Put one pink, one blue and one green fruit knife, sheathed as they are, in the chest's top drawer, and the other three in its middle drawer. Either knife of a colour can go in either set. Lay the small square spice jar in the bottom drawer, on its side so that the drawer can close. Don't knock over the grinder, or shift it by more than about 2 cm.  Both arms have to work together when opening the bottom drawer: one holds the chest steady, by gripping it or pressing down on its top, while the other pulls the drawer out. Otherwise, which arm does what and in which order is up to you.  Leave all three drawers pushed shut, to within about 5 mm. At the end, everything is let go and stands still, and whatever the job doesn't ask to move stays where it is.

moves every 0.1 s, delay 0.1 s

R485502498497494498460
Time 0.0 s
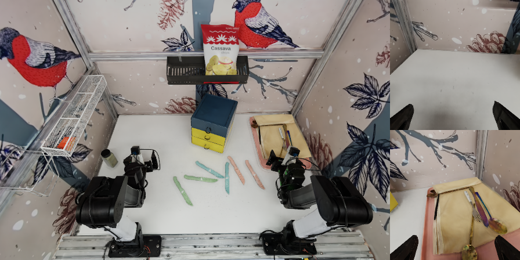C550 R608693374519520596598507479096 L437693374492520598600500508095

R470504497494488497460
R467504496494487496466
R462506495492484495486
R459511494490483494493
R463511494490484495500
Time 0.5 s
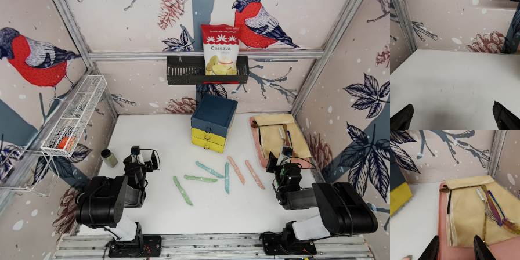C550 R599693374508524597600503491044 L437693374492520598600500508095

R461509494491483495500
R460508495490483494500
R463504498493484495500
R461502499493483495500
R460503498492483495500
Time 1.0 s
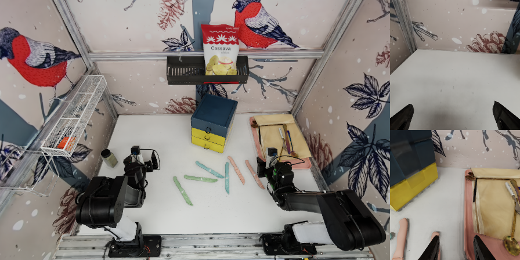C550 R584697371490536593599497512044 L437693374492520598600500508095

R463502498493484496500
R461501497493483496500
R459502496492482495500
R462501497493484496500
R461501497493483496500 L515497504499505500460
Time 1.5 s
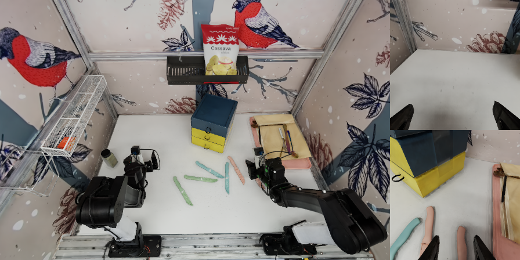C550 R569699369474546585594493533044 L437693374492520598600500508095

R460505495492483495500 L529494507499511501460
R463507495492484495500 L534491509499512501476
R460507494492483495500 L537486512500514501500
R460507494491482495500 L539486513500515501500
R462505495492483495500 L536488511499514502500
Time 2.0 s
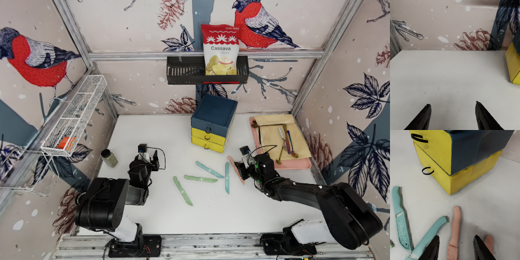C550 R555700368461555574585492551044 L447692376504523597600499496053

R460505494492483495500 L538489511499515502500
R459507492491482495500 L540488510499516502500
R463507492491483496500 L537488510500515502500
R464507493491483496500 L537488510500514502500
R467506492492484496500 L534490509499513502500
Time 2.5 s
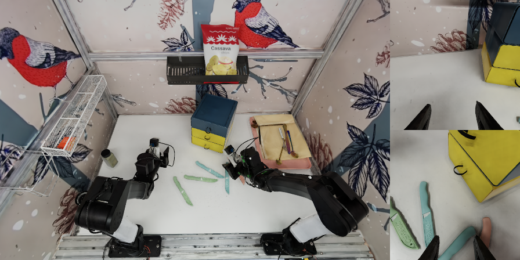C550 R540702366451564559573493568044 L462688380522525594597500477053

R467506492492485496500 L532491509499513502500
R471505492493487497500 L527494508499511502500
R478504493494489498500 L523498506498509502500
R483504494495491498500 L520500505498508501500
R486503494496492498500 L517499505499507501500
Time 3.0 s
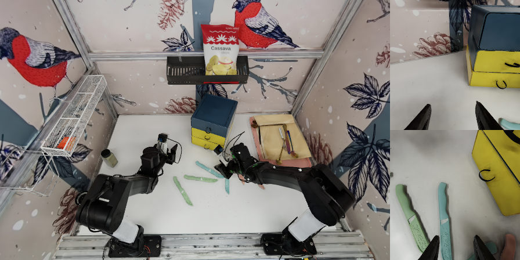C550 R531704365447570547562495578044 L473686383534526590593500464053

R486502495497493499500 L514497505500506501500
R486501496497493499500 L514496505500505501500
R488500497498494500500 L511495505501504501500
R488500498498495500500 L511495505501504501500
R488500497498495500500 L511496505500504501500
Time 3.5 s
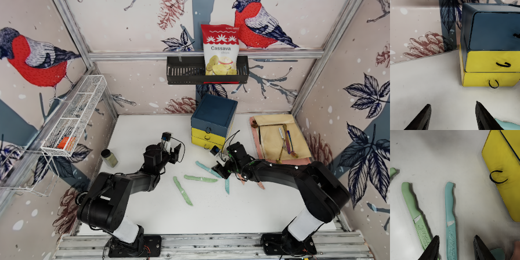C550 R528705364446573542558496581044 L477685384539527588591500459053

R489499498498495500500 L510496505500504501500
R491499498498496500500 L508496505501503501500
R493499498499496501500 L505498504
R494499498499497501500 L504498504
R494499498499497501500 L504497504
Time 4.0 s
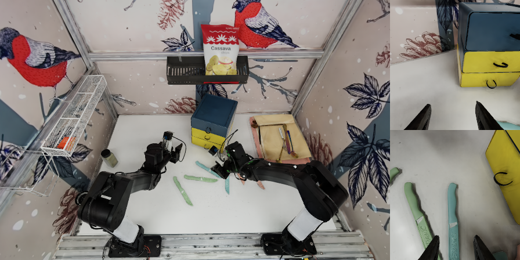C550 R526705363445573540556497582044 L478685384541528587590500457053

R494499499499497501500 L504496503
R495499499 L504497503
R496499500 L503498502
R498499499 L501499501
hold
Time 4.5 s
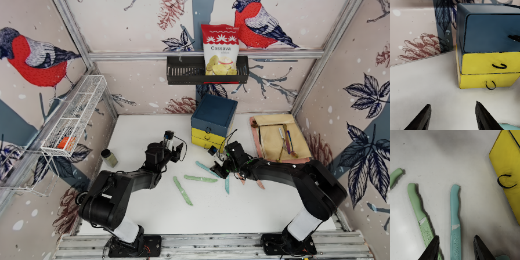C550 R525705363444573538555498584044 L480685385542528586590501456053

hold
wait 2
R492508505
R485516510
R479522514
R477522517
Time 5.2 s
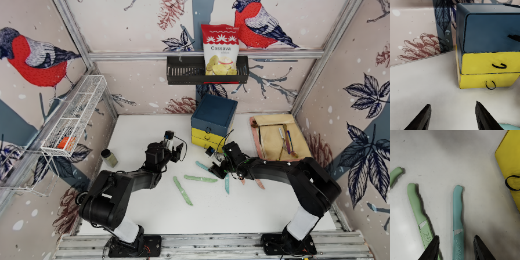C550 R522709364444575536553499585044 L480685385542528586590501456053

R484517516503503502500
R490513514504504502500
R496510511503504502500
R498510510503504502500
R499509508502504501500
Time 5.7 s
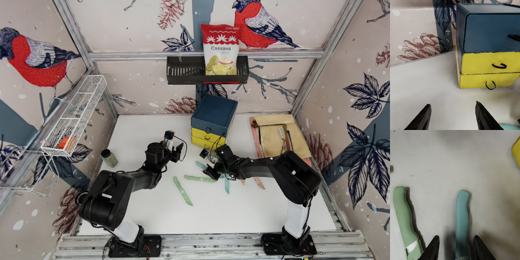C550 R516718366444575535551499586044 L480685385542528586590501456053

R500508507502504501500
R501506506502503501500
R501505506502503501500
R502504505502503501495
R503504503501503500495
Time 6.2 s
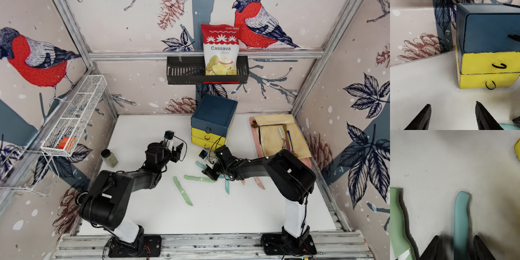C550 R515720367443574536552498586043 L480685385542528586590501456053

R503504502501503500500
R504504502500503500500
R504504502500503500500
R504504501500503500500
R504504501500503499494
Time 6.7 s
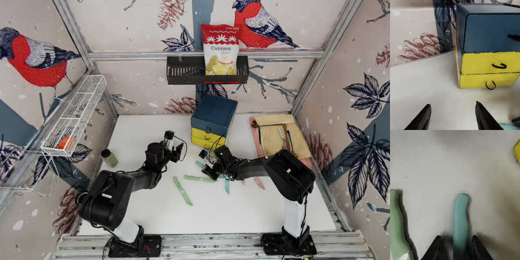C550 R515720368442573537552498585040 L480685385542528586590501456053

R505504500500503499494
R504504499
R503504498
R503504498
R503503498
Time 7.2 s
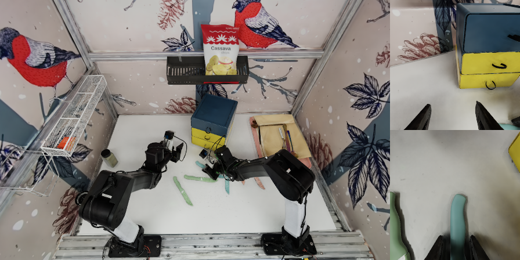C550 R515720369443572539554498584034 L480685385542528586590501456053

R503504498499500498466
R503504498499500498466
R503504497499500499485
R502503497498499499485
R502503497498499499485
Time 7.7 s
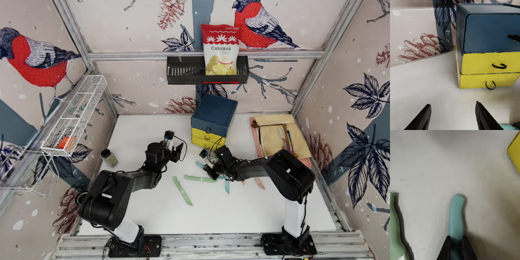C550 R515720369443572539554498584016 L480685385542528586590501456053

R501488498
R501473498498500499490
R500466499
R502452501500502500490
R500440505503504503490
R500429507505505505490
R497437508505504507490
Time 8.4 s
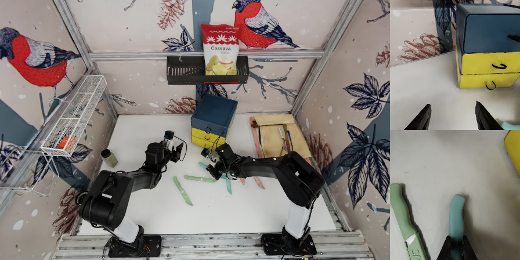C550 R520714366449578536556499583016 L480685385542528586590501456053

R500438507505504507490
R504441504504505506490
R509436503504506506490
R505439506505505507490
R506437507505505507490 L511497499
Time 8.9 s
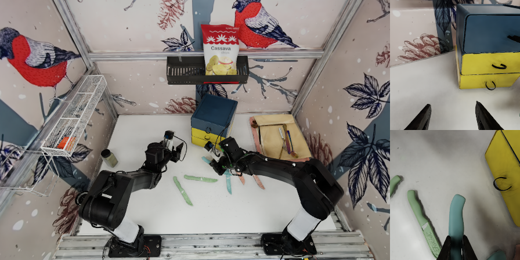C550 R523699364451578539561499580016 L480685385542527587590501456053

R509438507504506506490 L522493497
R513434506504507506490 L531490496
R510440506505506506490 L523490499
R510438507505506506490 L519491501499497500500
R511439509504506506490 L520494501497497500500
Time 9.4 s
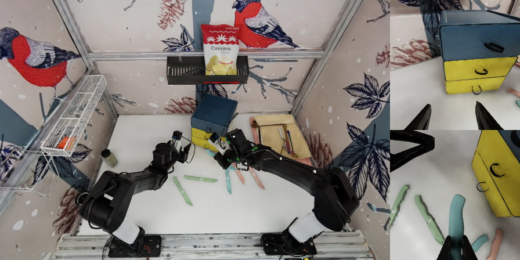C550 R527685364452577542565499576016 L490681383546525585588502452053

R514434511504507506490 L525494500497497500500
R511441510505506506490 L521495500497497500500
R509441514505507506490 L520497501497496501500
R508443519504507506490 L521499501496496501500
R509439526504508506490 L527498501496496501500
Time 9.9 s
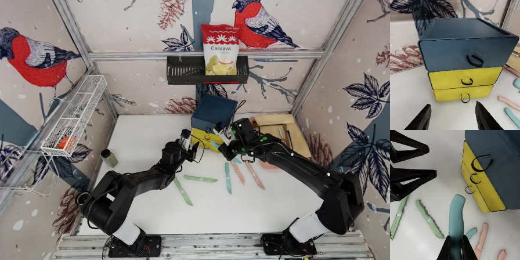C550 R531671367455577545571500571016 L500676383546524585588502452053

R507452523504507505490 L521503501496497502500
R506468527502507503490 L516509505495496502500
R506478532500508502490 L514512507494496503500
R506477543500509502490 L518510509495496503500
R505475535502508504490 L516509506495498503500
